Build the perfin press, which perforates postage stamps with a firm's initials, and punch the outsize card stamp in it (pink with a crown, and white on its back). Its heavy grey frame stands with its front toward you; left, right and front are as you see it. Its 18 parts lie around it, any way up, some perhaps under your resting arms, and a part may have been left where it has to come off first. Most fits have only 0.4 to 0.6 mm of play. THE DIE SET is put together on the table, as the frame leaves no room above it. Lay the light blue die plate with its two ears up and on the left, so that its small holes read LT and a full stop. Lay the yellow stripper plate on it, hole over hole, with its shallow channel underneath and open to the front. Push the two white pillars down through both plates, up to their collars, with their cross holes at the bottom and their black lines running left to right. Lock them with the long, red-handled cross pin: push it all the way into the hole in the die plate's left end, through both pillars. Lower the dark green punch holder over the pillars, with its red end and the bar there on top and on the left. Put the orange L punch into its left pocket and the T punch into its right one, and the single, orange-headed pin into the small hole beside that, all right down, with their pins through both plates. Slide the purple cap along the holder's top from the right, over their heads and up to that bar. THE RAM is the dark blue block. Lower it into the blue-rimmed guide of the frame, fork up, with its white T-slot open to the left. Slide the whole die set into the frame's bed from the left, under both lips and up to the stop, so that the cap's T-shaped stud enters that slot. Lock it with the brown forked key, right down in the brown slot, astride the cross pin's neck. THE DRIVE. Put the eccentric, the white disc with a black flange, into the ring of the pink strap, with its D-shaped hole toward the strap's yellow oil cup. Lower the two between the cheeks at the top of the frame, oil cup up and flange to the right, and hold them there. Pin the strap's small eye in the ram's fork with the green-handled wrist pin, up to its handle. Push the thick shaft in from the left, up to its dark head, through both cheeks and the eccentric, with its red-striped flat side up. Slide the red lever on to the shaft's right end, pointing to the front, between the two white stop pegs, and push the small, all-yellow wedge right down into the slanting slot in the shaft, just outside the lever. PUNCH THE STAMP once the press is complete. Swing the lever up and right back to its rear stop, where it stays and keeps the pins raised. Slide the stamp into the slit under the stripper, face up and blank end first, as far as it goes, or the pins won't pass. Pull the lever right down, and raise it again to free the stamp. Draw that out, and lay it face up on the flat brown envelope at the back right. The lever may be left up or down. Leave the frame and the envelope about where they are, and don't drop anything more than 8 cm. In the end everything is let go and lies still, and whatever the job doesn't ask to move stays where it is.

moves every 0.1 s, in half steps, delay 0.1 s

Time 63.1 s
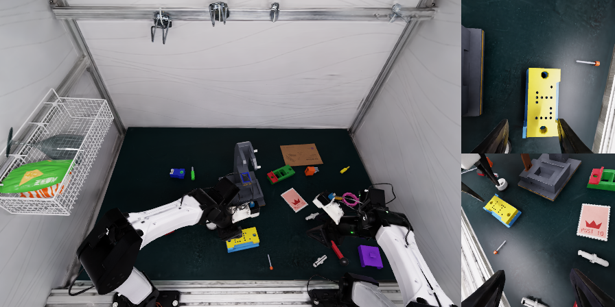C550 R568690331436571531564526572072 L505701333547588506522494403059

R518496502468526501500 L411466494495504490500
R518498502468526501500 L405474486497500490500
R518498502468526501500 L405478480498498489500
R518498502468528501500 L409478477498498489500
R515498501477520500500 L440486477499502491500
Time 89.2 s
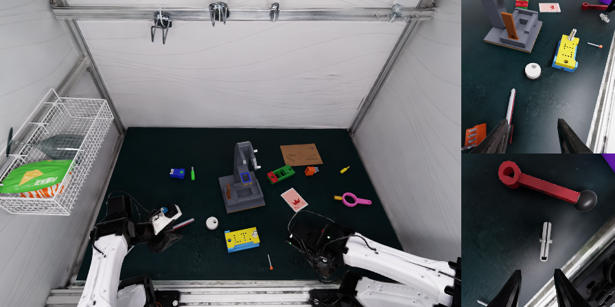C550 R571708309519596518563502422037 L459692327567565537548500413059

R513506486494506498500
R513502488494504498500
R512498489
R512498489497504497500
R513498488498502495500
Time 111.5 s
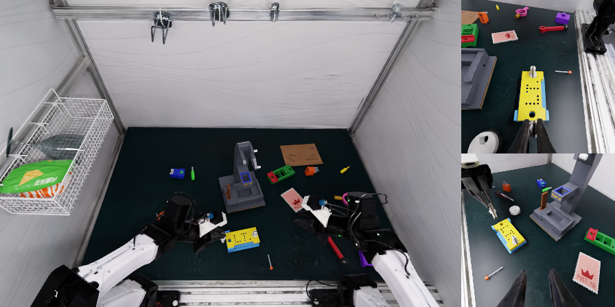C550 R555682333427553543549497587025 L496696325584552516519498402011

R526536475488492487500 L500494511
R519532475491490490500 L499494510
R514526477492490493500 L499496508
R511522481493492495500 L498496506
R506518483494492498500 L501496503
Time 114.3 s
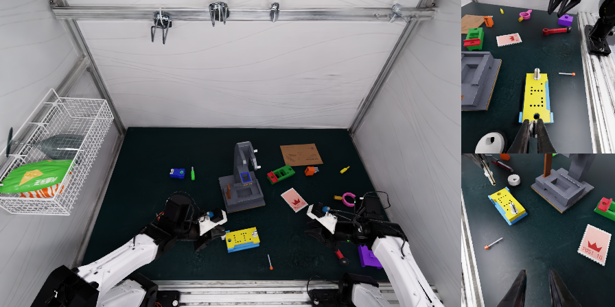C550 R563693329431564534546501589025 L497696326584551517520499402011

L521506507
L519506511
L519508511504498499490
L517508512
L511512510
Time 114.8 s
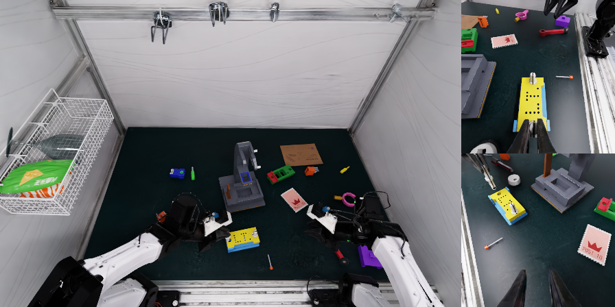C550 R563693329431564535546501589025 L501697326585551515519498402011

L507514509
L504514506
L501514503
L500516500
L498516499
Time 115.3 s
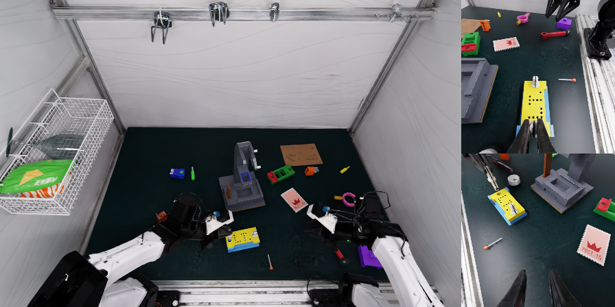C550 R563692329431564535546501589025 L502696327585549516519500402011

L499518497
L499518497
L497518497
L496514499
L498506499
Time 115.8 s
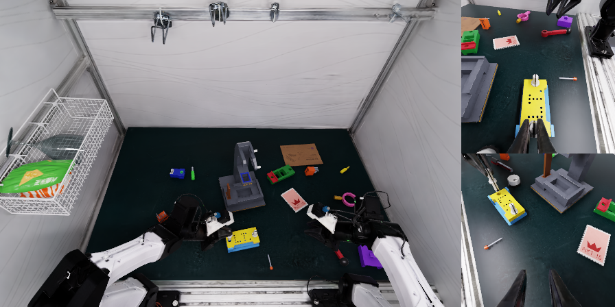C550 R563692329431564535546501589025 L501698327585551517520500402011

hold
hold
hold
hold
L499500497501500492490
L499502497502502482490
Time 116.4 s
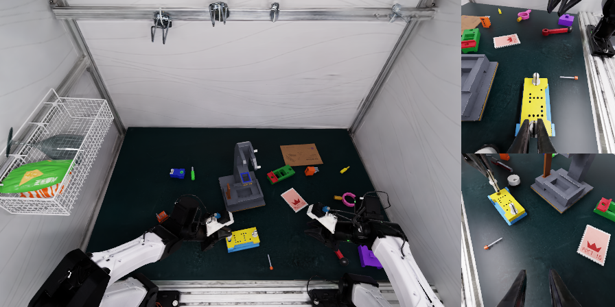C550 R563692329431564535546501589025 L501699327585550518520500402011

L499500497502502484490
L504490501503502486490
L504486501501502492490
L504488501502502494490
L503492499
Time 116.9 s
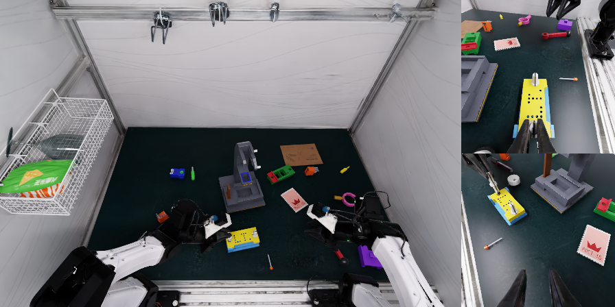C550 R563692329431564535546501589025 L501700326587546518521500402011

L501492498
L501494498
L500496500
hold
hold
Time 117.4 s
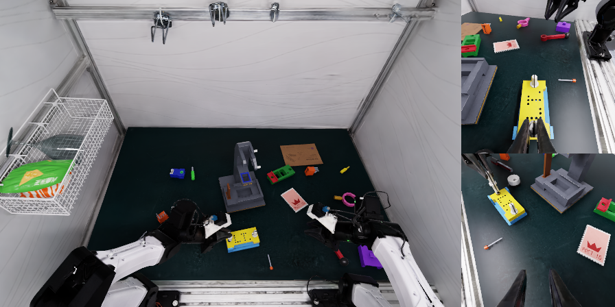C550 R563692329431564535546501589025 L501699326588544517520500402011

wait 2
L499502502
L497506501
L497506501
L498508499
L501508498
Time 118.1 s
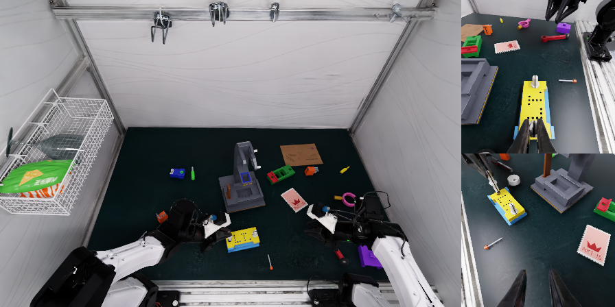C550 R563692329431564535546501589025 L501699326588543518520500402011

L501508498
L499508497
L499508497
L499508497
L501506498
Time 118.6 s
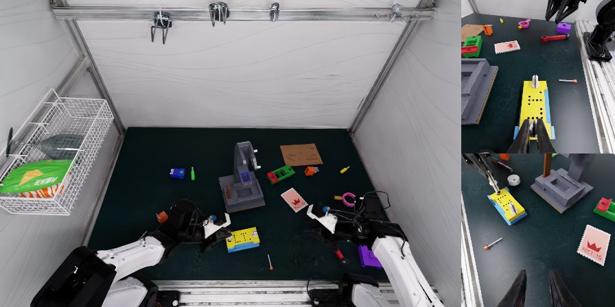C550 R563692329431564535546501589025 L501699326588544518520500402011

hold
hold
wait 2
L501500498500502500505
L501502496
L501504496
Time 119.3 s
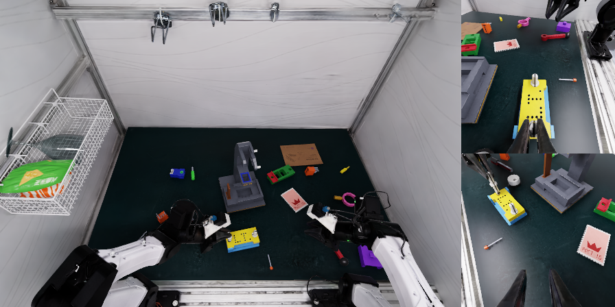C550 R563692329431564535546501589025 L501700326588544518520499402011

L501504498
L501504498
L501504498
L501504498
L501506498
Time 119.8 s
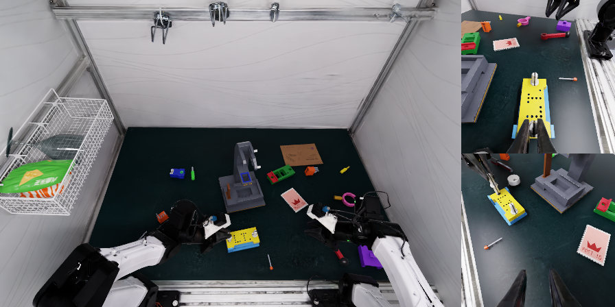C550 R563692329431564535546501589025 L501701326588544517520499402011

L501508498
L501510498
L501508498
hold
hold
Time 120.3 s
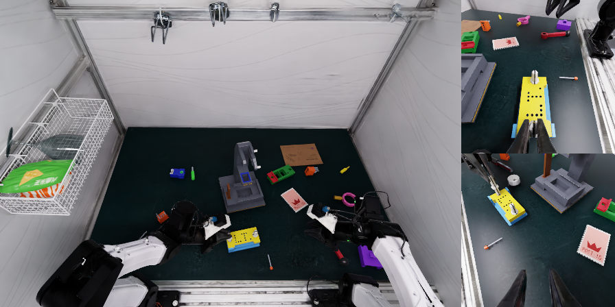C550 R563692329431564535546501589025 L501702326588544517520499402011

hold
L500506500
L500512500
L500512500
L498514499
L496520499
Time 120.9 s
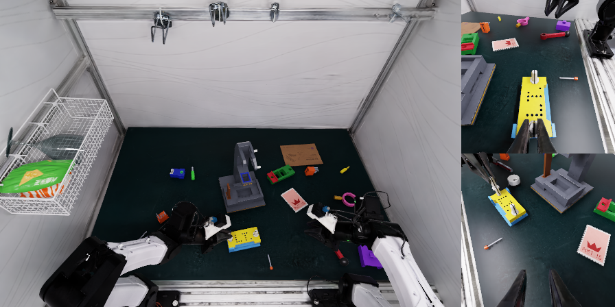C550 R563692329431564535546501589025 L502702326589543517519500402011

L496522499
L495522496
L493522495494498504500
L491522495494496506500
L491522495494496506500
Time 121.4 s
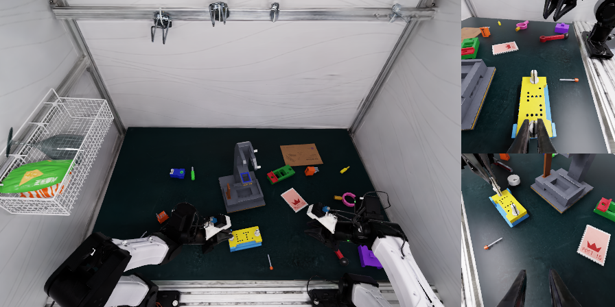C550 R563692329431564535546501589025 L503702327590540517517502402011

L491522495493496508500
L491522497491496507500
L491522497491496507500
L491520495491496507500
L492520493491498507500
L492520493491498507500
L493518495494498506500
L493518495494498506500
L493516495494498506500
L493516495494498506500
L493516495494498506500
L493516495494498506500
L493516495494498506500
L493516495494498506500
L493516495494498506500
L493516495494498506500
L498512493505498504500
L503508492516500502500
L502508494516500502500
L501508496512500502500
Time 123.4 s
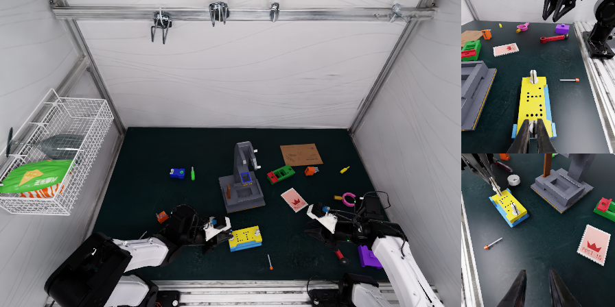C550 R563692329431564535546501589025 L503702326590538519518507402011

L498508506491500501500
L497508514472500501500
L497506514474500502500
L499504508481500500500
L497508497497500503500
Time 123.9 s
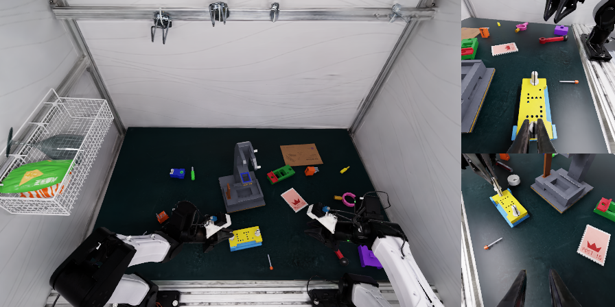C550 R563692329431564535546501589025 L503702328591539515517499401011

L497508490509500503500
L501508492509498512500
L504510495506498519500
L503510499500498517500
L501508498498500512500
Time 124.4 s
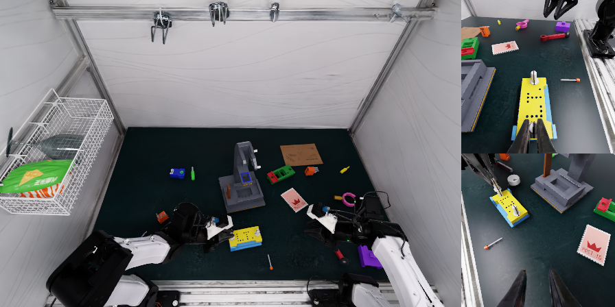C550 R563692329431564535546501589025 L503705326587547517519501402011

L499492504505502491500
L501474509512502472500
L497474508513502462500
L502472507511504468500
L506470508510502478500
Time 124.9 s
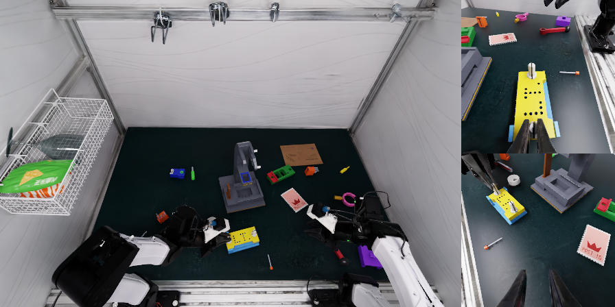C550 R563692329431564535546501589025 L501707325590541516518499402011

L512474508508502494500
L517476506506502506500
L516476508507502505500
L512476508508502503500
L509476510508502496500
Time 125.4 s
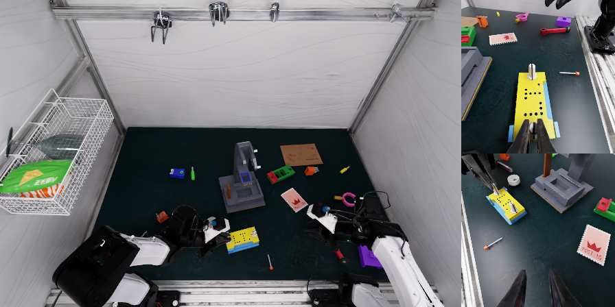C550 R563693329431564535546501589025 L501707325589543517519499402011

L510476508508504494500
L512474508509504493500
L512474508509504493500
L512476508509502493500
L511476510511502493500
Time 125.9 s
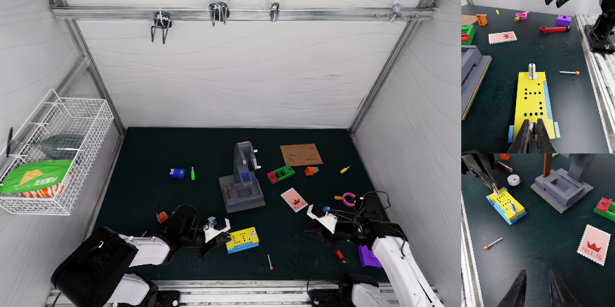C550 R563693329431564535546501589025 L501707325588544516519498402011

L509476510511502493500
L509476510509502493500
L509476510509502493500
L509478510509502493500
L507478509509502493500
L508480507508502494500
L506482506508502494500
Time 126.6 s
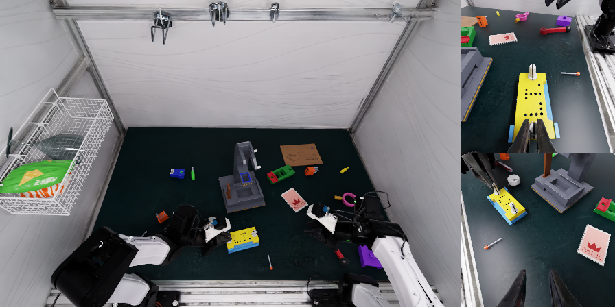C550 R563693329431564535546501589025 L502707326588544517519499402011

L505486504506502496500
L503490503
L503490503
L504492501
L504492501
L504492501
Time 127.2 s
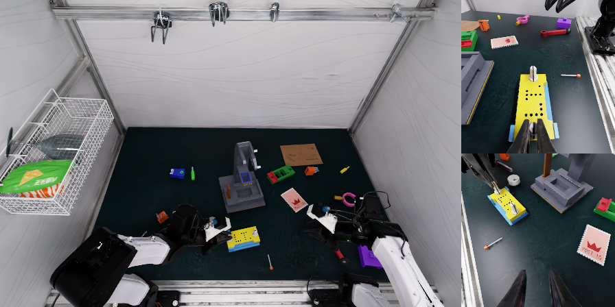C550 R563693329431564535546501589025 L502705327589542518519501402011

L502494501
L502496501
hold
hold
hold
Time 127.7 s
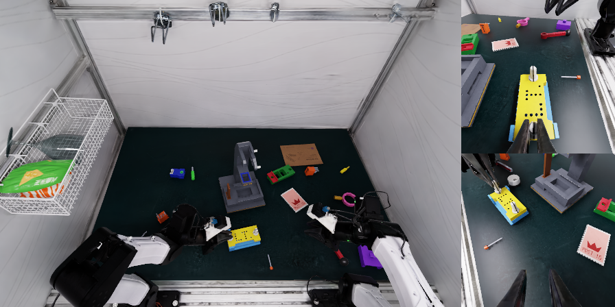C550 R563693329431564535546501589025 L502705327589541517518502402011

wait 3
L500506500
L499512502
L497518501
L498520499
L498518495
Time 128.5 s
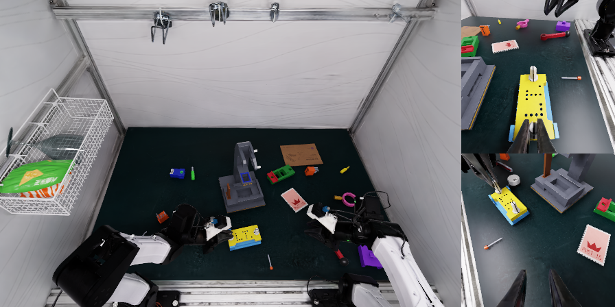C550 R563693329431564535546501589025 L503705327590540517518503402011

L496514494
L496514494
L494516492
L494518492495500502500
L494516492495498502500
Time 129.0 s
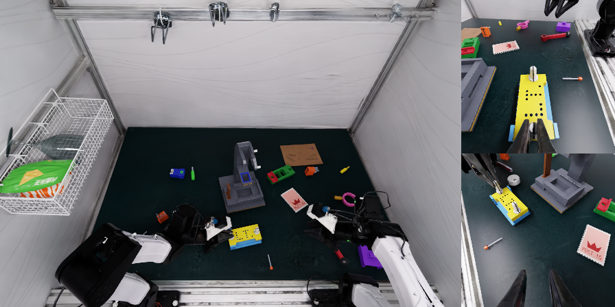C550 R563693329431564535546501589025 L503705328590540518518504402011

L494514492
L496510494
L496506499
L496506499
L498506499
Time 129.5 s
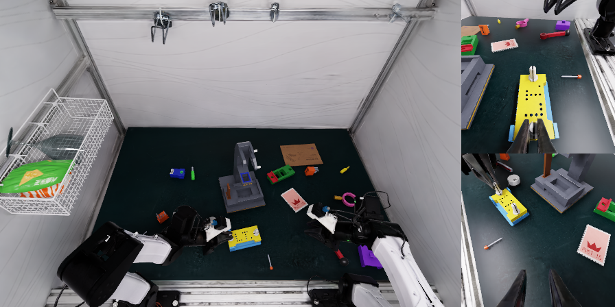C550 R563693329431564535546501589025 L503706327590540517518503402011

L498506499
L498506499
L498506499
L497506501
L497504501
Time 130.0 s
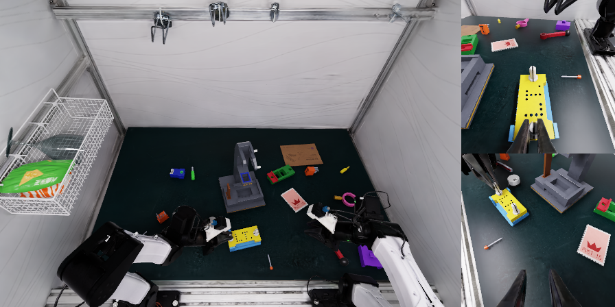C550 R563693329431564535546501589025 L503706327590540517518502402011

L497504501
L498504499
L498504499
L501506496508500503500
L503510491515500505500
L503510492515500505500
L499512496511500506500
L494512506489500500500
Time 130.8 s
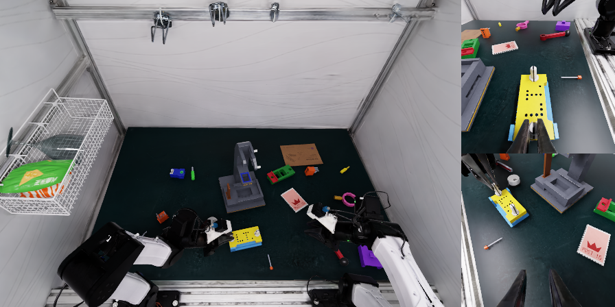C550 R563693329431564535546501589025 L503706326590539519518507402011

L491512514473500497500
L492512512473500497500
L495510507481500500500
L498512495496500505500
L501512490506500508500
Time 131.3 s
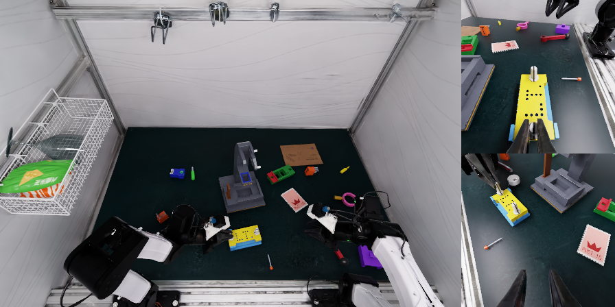C550 R563693329431564535546501589025 L503706328591537516518500402011

L503512491503500516500
L505512493499500521500
L501514496495500520500
L501514498495500515500
L492512497500500500500
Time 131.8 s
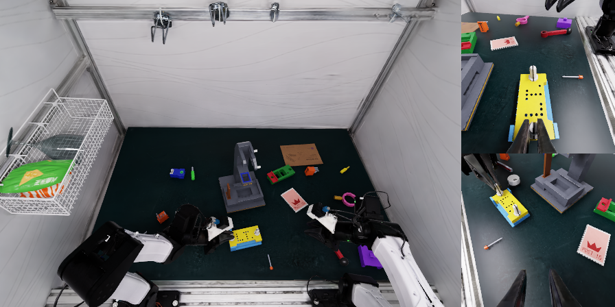C550 R563693329431564535546501589025 L504707327588544517518501402011

L489506496505500485500
L485504495509502475500
L489504496505502480500
L493504495501500490500
L501506496498500506500
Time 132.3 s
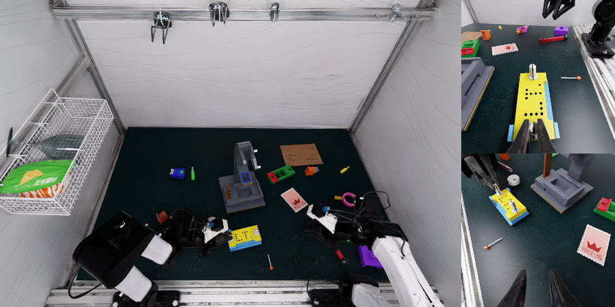C550 R563693329431564535546501589025 L502707327593533517517503402011

L505506498494500517500
L504506499494498517500
L503508499495500513500
L500506500497500508500
L500506500
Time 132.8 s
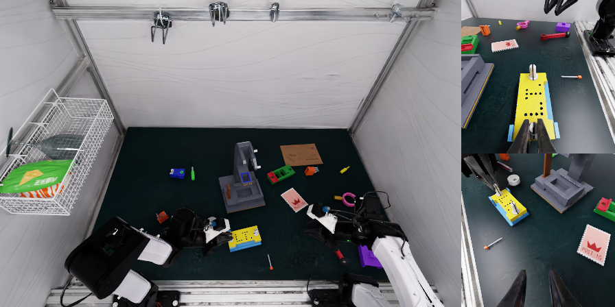C550 R563693329431564535546501589025 L503707327591538518518502402011

L500506500
L500506500
L500506500
L500506500
L500504500
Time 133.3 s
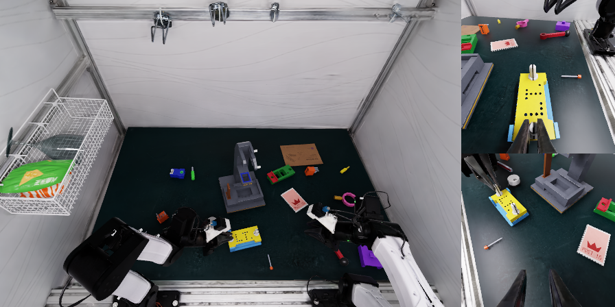C550 R563693329431564535546501589025 L503707327591539517518502402011

L498504499
L498504499
L498504499
L498504499
L498504499499500502514
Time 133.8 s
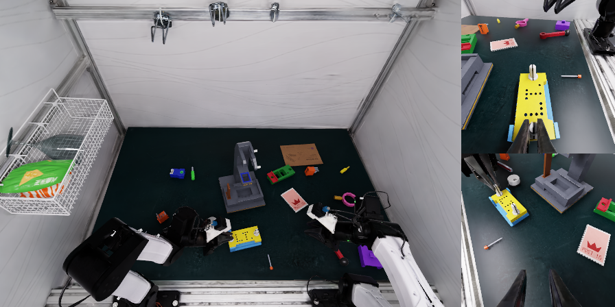C550 R563693329431564535546501589025 L503707327590539517518502402011

L498504499499500502514
L498502499500500500510
L504492501
L504490501504502495500
L504490501504502495500
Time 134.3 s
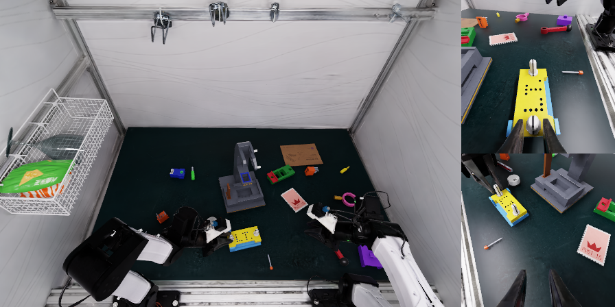C550 R563693329431564535546501589025 L502709326589542517519501402024

L476490490498502499500
L447492477492504504500
L438496470489504507500
L428480470492496510500
L419470472495488515500
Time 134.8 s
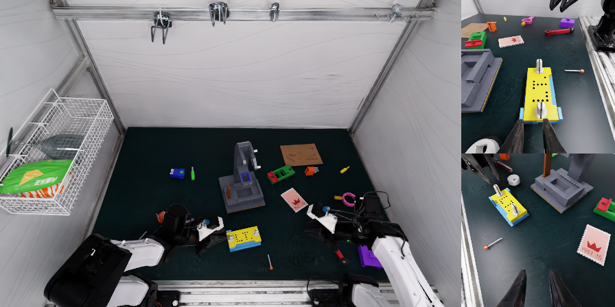C550 R563693329431564535546501589025 L495705327588542521521504402024

L410468485498480518500
L412484492497476522500
L432504493491482520500
L429514496490480522505
L423510503494476523505
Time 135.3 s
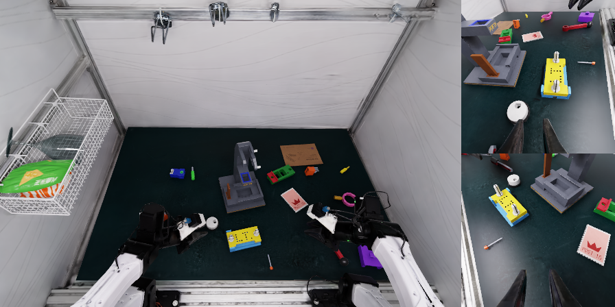C550 R563693329431564535546501589025 L478698329579548538537512408027

L435502505497478520500
L433498504499478521500
L425504503496476524500
L433502504495478520500
L430504499495478521500
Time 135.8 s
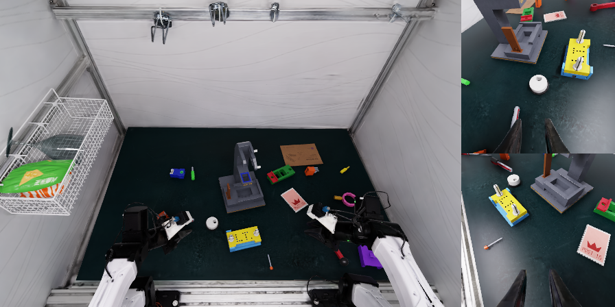C550 R563693329431564535546501589025 L463698333563557553553519417029

L426506493492478523500
L434502494493480521500
L430502488491480520506
L425506484488480521506
L431506484489482519500
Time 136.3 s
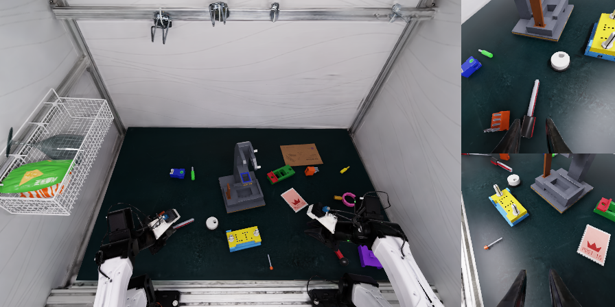C550 R563693329431564535546501589025 L448700333546565560563524426034

L434508477485484520500
L430508469483482519500
L434506471483482517500
L434506464482484515500
L434508458480484514500
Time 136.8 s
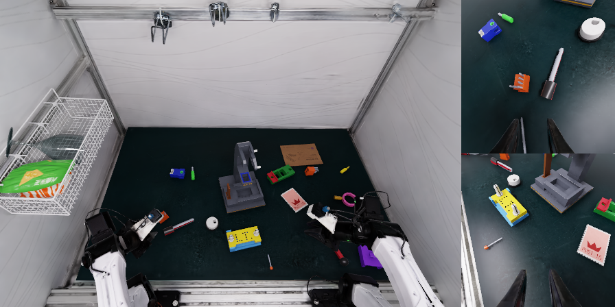C550 R563693329431564535546501589025 L434701330528575560571527434034

L435508456479484512500
L437506450477486511500
L438506447476486509500
L439504445477484507500
L445506438477486505500
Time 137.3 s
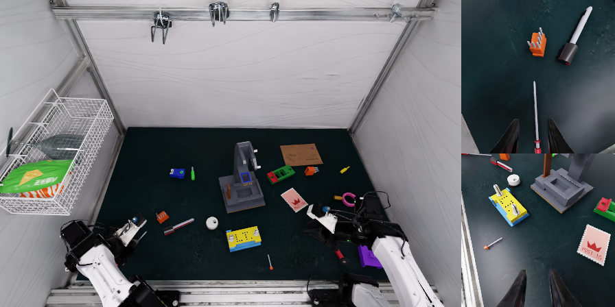C550 R563693329431564535546501589025 L417704322512584553579524444034

L456506438478490501500
L463504443479492499500
L475502451482496496500
L487498464488500498500
L495502471491502497500
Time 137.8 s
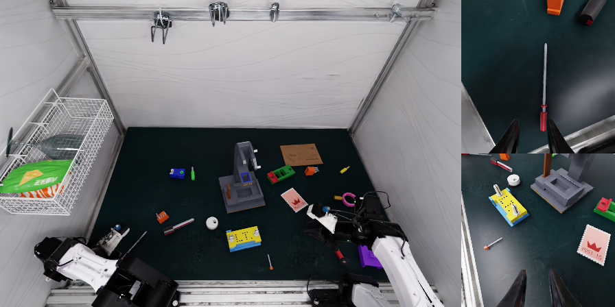C550 R563693329431564535546501589025 L407706313506589545584520449034

L502506475491504497500
L502510477491502495500
L502508482491502495500
L502508482493500495500
L502508484493500495500
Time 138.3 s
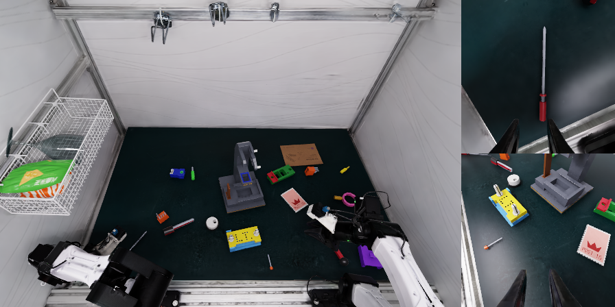C550 R563693329431564535546501589025 L405708309507591541583518447034

L502508484495500496500
L505508485496500494500
L508504488496500494500
L512502491496500494500
L515502493496500492500
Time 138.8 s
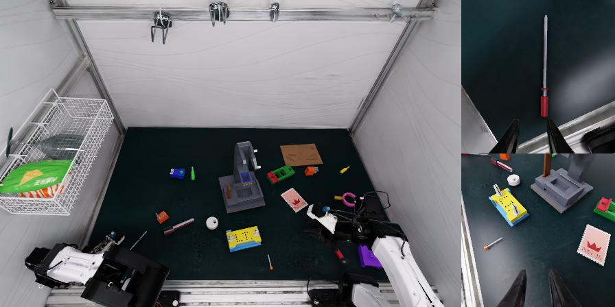C550 R563693329431564535546501589025 L403709308505592539583518447034

L515500495498500493500
L515500495498500493500
L517500495498500493500
L517500495498498493500
L515500495498498493500
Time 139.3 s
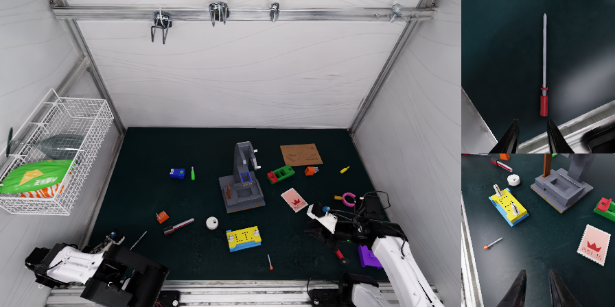C550 R563693329431564535546501589025 L403710308506592539582518446034

L510500495
L507500498
hold
hold
hold
